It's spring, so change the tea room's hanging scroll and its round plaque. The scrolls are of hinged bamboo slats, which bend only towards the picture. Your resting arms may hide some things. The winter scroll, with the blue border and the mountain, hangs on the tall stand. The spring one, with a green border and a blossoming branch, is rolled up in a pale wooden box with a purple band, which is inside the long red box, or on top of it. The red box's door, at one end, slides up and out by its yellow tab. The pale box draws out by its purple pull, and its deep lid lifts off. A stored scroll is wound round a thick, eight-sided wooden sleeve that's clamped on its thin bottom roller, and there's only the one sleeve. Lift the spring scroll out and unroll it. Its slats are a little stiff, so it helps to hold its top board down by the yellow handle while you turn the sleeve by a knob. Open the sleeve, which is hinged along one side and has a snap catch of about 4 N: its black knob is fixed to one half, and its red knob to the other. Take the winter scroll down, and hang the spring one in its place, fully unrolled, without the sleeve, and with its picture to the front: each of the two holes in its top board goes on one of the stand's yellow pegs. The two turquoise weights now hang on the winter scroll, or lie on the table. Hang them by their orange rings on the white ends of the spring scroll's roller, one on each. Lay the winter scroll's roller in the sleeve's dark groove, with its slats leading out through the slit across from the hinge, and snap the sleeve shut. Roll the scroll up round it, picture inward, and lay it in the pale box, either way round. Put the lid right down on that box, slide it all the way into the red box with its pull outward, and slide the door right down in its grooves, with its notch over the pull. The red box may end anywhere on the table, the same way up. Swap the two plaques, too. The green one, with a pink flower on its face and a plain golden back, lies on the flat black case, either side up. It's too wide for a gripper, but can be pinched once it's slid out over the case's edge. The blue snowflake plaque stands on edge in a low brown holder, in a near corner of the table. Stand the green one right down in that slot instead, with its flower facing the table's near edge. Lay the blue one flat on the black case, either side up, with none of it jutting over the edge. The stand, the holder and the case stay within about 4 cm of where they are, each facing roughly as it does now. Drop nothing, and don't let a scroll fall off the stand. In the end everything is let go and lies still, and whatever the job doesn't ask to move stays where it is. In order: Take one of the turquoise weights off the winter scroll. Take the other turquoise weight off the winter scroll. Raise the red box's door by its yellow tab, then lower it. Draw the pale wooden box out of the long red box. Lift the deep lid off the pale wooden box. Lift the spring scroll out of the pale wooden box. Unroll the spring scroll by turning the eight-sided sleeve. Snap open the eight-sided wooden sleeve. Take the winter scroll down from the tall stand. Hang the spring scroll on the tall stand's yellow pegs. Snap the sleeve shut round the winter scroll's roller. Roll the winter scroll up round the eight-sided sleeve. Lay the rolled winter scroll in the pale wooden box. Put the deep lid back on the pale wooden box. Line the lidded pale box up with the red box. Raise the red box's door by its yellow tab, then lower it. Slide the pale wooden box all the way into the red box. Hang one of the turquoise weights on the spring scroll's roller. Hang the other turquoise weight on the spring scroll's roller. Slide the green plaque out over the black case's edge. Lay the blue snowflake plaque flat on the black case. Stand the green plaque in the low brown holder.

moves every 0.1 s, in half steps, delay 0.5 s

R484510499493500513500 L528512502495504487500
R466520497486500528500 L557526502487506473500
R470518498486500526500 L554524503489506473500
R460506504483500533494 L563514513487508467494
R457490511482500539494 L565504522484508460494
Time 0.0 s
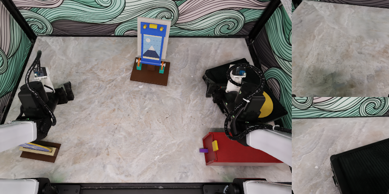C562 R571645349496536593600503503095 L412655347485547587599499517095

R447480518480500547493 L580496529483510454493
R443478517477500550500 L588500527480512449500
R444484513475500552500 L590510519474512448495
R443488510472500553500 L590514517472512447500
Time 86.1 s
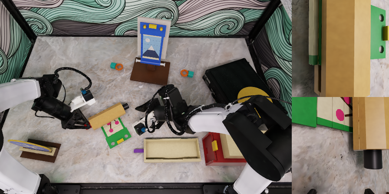C562 R492671322425561524462430560049 L446669309562576482543447427024

R471440522527496526500 L507498487488502491490
R471440522526498524500 L507498485491502494490
R473440523526498524500 L507498485491502494490
R472442525524498523500 L507498485491502494490
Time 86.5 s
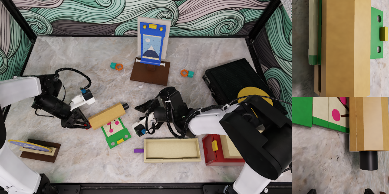C562 R492670323424559527464427557049 L446669309565573477541441430024

R476444526522498521500 L507498487491502494490
R479450522519498518500 L504498489493502496490
R482458519517498516500 L502498490494500499490
R486464518514500513500 L502498492
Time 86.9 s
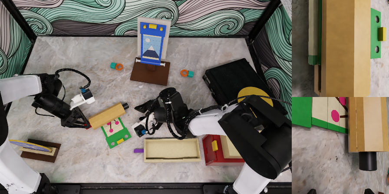C562 R491670322422557528465425556049 L446669309565572476540440431024

R489470514510500510500 L501498494
R494480511507500508500 L501498494
R496488507505500505500 L501498496
R499492506
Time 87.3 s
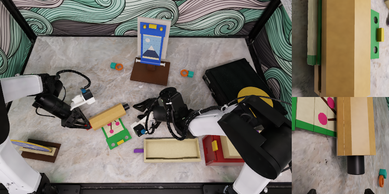C562 R489667324420551530468420551049 L446669308567570474538438432024

R499498504
hold
hold
hold
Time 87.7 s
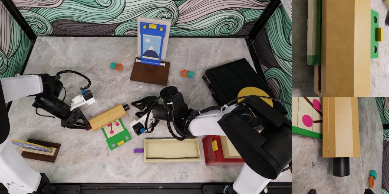C562 R488663325417547531471417548049 L446669308567569473538437433024

hold
hold
hold
hold
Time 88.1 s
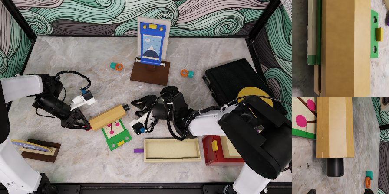C562 R488663325417546531472416547049 L446669307567569473539436433024

hold
R480516506
R459532512
R452534516
R454526515
R472504515504504501500
R487496514504506501500
R496496507502506500500
R499498506
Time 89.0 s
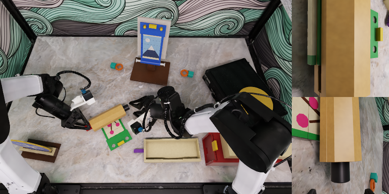C562 R485667326417547530471417548049 L446669307567569473539436433024

R497498504502504500460
R497498504502504500460
R497498504502502500469
R500500500500502498476
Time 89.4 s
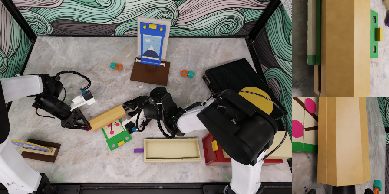C562 R480669328417547530471417548049 L446669307567569473539436434024

R498500500500502498476
R498500500500500500476
L500500502500500498520
L500500502500500498520
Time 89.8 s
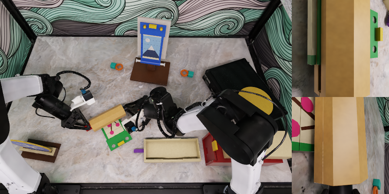C562 R480669328417546531472417548024 L446669307567569473539436434024

L500500502500500498518
hold
hold
hold
R510520492488500491490 L480482510515502507500
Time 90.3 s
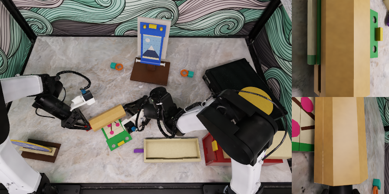C562 R480669328417546532472417548024 L446669307567569473539436434042

R518540483473500482490 L458464516529502516500
R517536485460500475490 L450456522540500523500
R520534484449500469490 L450458522545500528500
R523530480440500463490 L463478513544502532500
R527530477437500460490 L469494510544500534500
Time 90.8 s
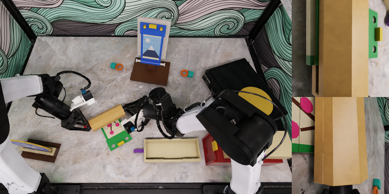C562 R480669328417546532472417548024 L446669307567569473539436433043

R532528474435502460490 L473500511546500534500
R534526472435502460490 L476500515550498535500
R532526472434500464490 L481498521552496535500
R530524472434500464490 L481498525552494533500
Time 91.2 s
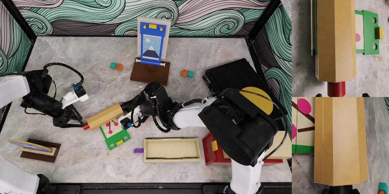C562 R477669330421556524465426558024 L441660309560579489544456421043

R530520472434500464490 L483496533554492534500
R530516474434500464490 L484498538554492534500
R525514477438502466490 L488498538555492532509
R523512480443502470490 L489494543557490530509
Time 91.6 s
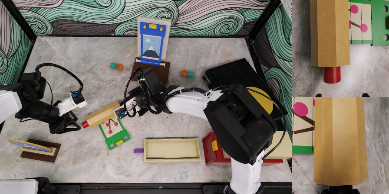C562 R477668331431572509456448573024 L439659306548587506546480414043

R519508488452502476490 L491490545559488531508
R514506493459502479490 L490486547559488529500
R519506488468502485490 L487482550546486522500
R523508480476502489490 L487478550549484520500
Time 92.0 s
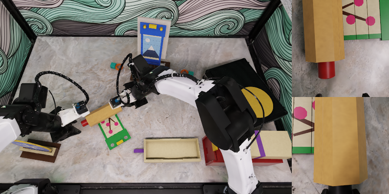C562 R476668333442581491450474583024 L439660304536590525546506411047

R528508475480502490490 L492474549553484521500
R525506477481502492490 L498480536551486519500
R523508476483500492490 L498478536546484514500
R521508478483500494490 L497476536539482508500
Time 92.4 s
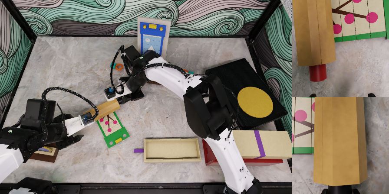C562 R473668336448583480449489585024 L440662303525587543541530414054

R519508479485500495490 L499476535536484505500
R514508482489500496490 L500476531534484503500
R509506486493498496490 L502476527535486501500
R504506489 L502476527533486501500
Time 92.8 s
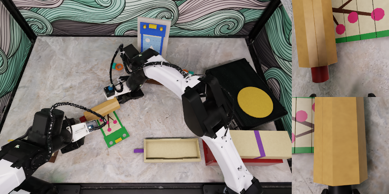C562 R474668336450584478449492586024 L441664304517581556536548420054

R502504492 L500472531527484498500
R501504494 L499468535524484495500
R501504496 L497468534522486492500
R501504496 L499468533520488492500
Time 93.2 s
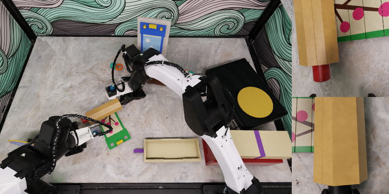C562 R476668334451583474450497587024 L442665303513577562533556424054

R500504498 L502472531518488493500
R500504498 L502472529518490493500
R502504498 L502474527518490493500
R502504500 L504476521514494493500
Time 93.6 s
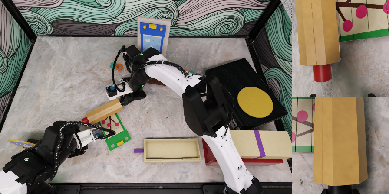C562 R477668334451583473450498586024 L442665303511575565533559426054

R502504500 L503486513509496496500
R500504498 L503494507
R500504498
R502504500
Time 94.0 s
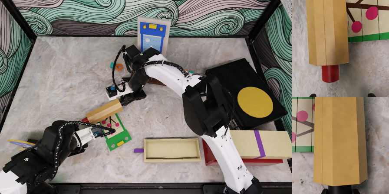C562 R477668334451583473449498586024 L441664305510572568536562430054

R502504500
L501502496
R500504498 L501504496
R502504500 L499504496
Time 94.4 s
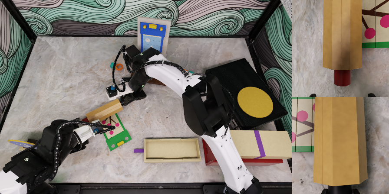C562 R477668334451583473449498586024 L442661307509568573539565434054

R502504500 L498504498
R502504500 L498504498
L498504498
hold
L498520518
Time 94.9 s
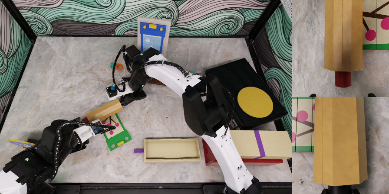C562 R477668334451583473449498586024 L442661307510568573539565434054

L498538538
L501544545
L507532546507504497500
L516496540516508493500
R500500500 L500500500500500500500
L500500500
L496500491
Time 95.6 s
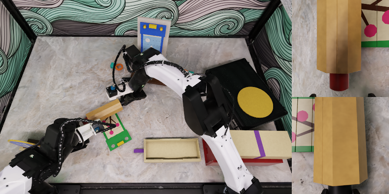C562 R477668334451583473449498586024 L440667308506572569538562432054

L497500495
hold
hold
L507486504503502496493
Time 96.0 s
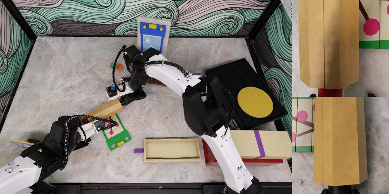C562 R477669334451583473449498586024 L440671310505573568538562431054

L514474509507504495493
L515472515510506492494
L516474522512508492500
L513486525509506494500
L514494530509506494500
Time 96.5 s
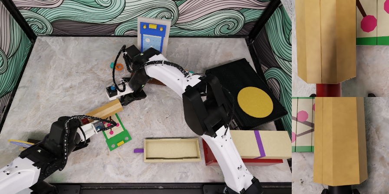C562 R477669334451583473449498586024 L440671310505573568538561431053

L511496525507504495500
L510490520507504495500
L511484517509504496500
L509486514507504495500
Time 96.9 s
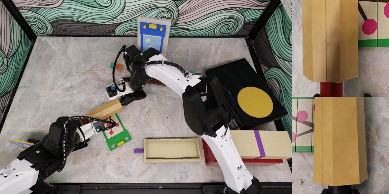C562 R477669334451583473449498586024 L440669310507572570538563432046

L508488512507504497460
L508488512505504497460
L509494506503506496474
L509496504500506498476
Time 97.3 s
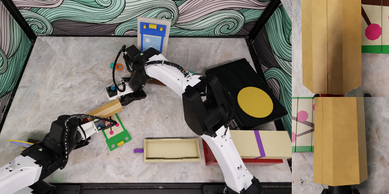C562 R477669334451583473449498586024 L441670312507571570538563432046

L509496504500506498476
L510496502500504498476
R500500500500500502520 L510496502
R500500500500500502520 L508496502
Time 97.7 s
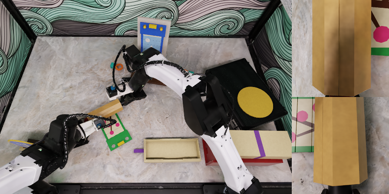C562 R477668334451583473449498586024 L441669313507570571539564434024

R500500500500500502518 L505496503
R489486504503498507500 L502496502
R484474509506498511500 L497496504
R484472509508498512500 L497496504
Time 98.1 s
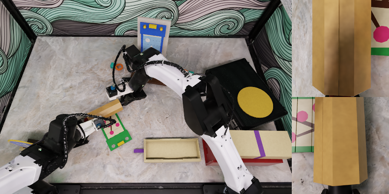C562 R477669334452583473449499586025 L441669313507570571539564433024

R490446520508498512500 L501504496493496494490
R498420530508498512500 L504512489482496488490
R501406535508498510500 L506516483477498485490
R496432550516498513500 L503514486467498481490
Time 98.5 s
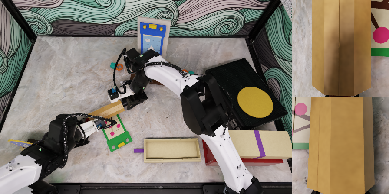C562 R479672332455584471450503586043 L442669313510570571537563432024

R488470565525498517500 L501512486458500477490
R497508553528498520500 L498508489452500474490
R505520546538496524500 L498506489451500471490
R504506527545496528500 L501506488451502471490
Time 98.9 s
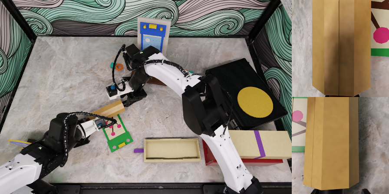C562 R477663336452584474450498586043 L443669313512573568540559430024

R488458530562496537500 L505504487451504471490
R470426535574496546500 L507500487453506470490
R468424536576496547500 L507498485453506470490
R469436532575498544500 L508498481451506469490
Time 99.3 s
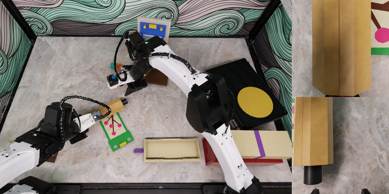C562 R478662342448583481451488586043 L442669314518582555546542422024

R470448528571498540500 L511498478452506467490
R477462514568498537500 L512498474454506468490
R482464508564498536500 L512496470459504471490
R486466507559500533500 L515494468465504474490
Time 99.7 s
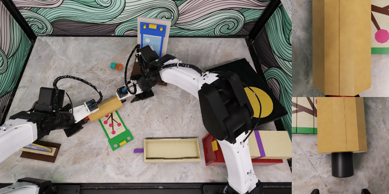C562 R482667339439579494453470583043 L441669316529589535551517416024

R482456517551500529500 L515494466470504477490
R478444526542500523500 L515494468465504474490
R478442526531500517500 L512492472457504471490
R481446523526500514500 L511490476450502465490
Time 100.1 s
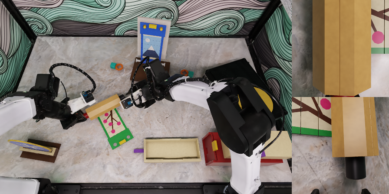C562 R483670336428569512458444572043 L440669318540590515551491415024

R486452518520500510500 L510488471447502462490
R487456514519500508500 L511486466445502462490
R489460512517500508500 L514482462443502461490
R492466511513500505500 L514484462444500464490
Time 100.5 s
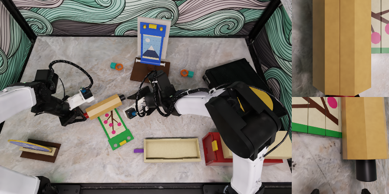C562 R483670335424561520463433564043 L440669318546589505550479416024

R494480507509500504500 L512484464448500467490
R499494504 L513484460459500473490
L512488464466500478490
R500504498 L511490466469500481490
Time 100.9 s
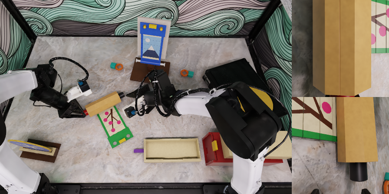C562 R482668337422558523465429561043 L439670321557582489546458422024

R500504498 L511492468471500482490
R500504498 L511492468475500484490
L511492466478500487490
L511490466480500488490
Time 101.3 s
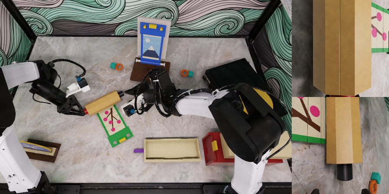C562 R481664338421555526467425557043 L438670322565572476540441430024

L511490466480500488490
L511490466480500488490
L511490466480500490490
L509490467482500490490
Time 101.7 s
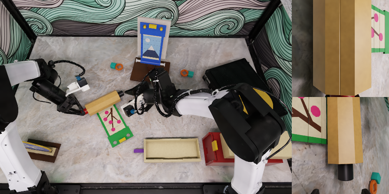C562 R481664338421555526467425557043 L438670323567569473539437433024

L506490471483500494490
L505490475487500495490
L504492480490500498490
L503492486494500499490
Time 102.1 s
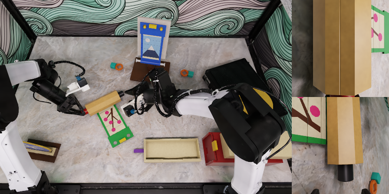C562 R481664338421555526467425557043 L439670322568567472537435434024

L501494494
L500494500
L500496502
L500496502
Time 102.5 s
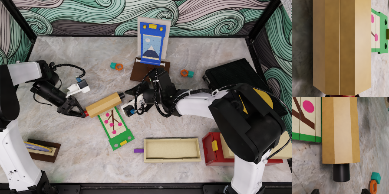C562 R481664338421555526467425557043 L440670319570564468535430438024

L500496502
L500496502
L500498502
L499498504
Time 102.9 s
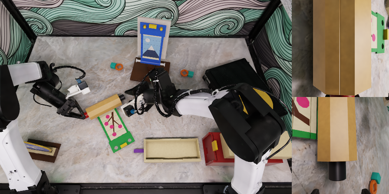C562 R481664338421555526467425557043 L440670318570563466535429439024

L499498504
L499496504
L499496504
R489510502 L499498504
R476520505 L500498502
R470526508 L499498504
R464528515 L499498504
R466516524 L500498502
R468506528505504505500
R477500524503504505500
R484498519
R491496514
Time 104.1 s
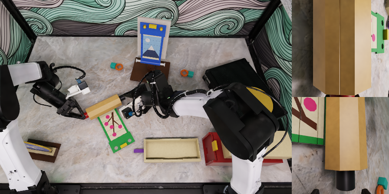C562 R478669336421557523464427558043 L440670318570563466535429439024

R491496514
R491496514504502503460
R491496514504502503460
R494504507500502500476
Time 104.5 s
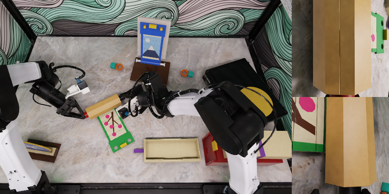C562 R475670338421556524465426558043 L440669318570563467535429439024

R497502505500502500476
R497502505500502500476
R499502504 L504500499498500500521
R499502504 L502500500498500500521
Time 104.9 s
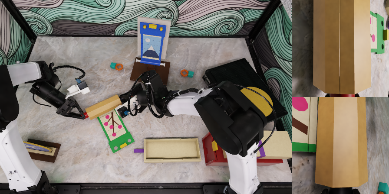C562 R475669339420555525466425557024 L439669318570564467535430438024

L502500498498500500518
L496504497
L496506497
L495506497499502506500
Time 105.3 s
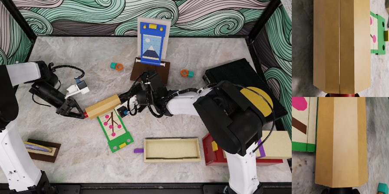C562 R474669339420555525466425557024 L439669319570564468536430438025

R511520486486500491490 L476496505512502513500
R520536474471500482490 L458484514524502521500
R519532475458500475490 L451474520537502528500
R520530474449500469490 L448472522543500529500
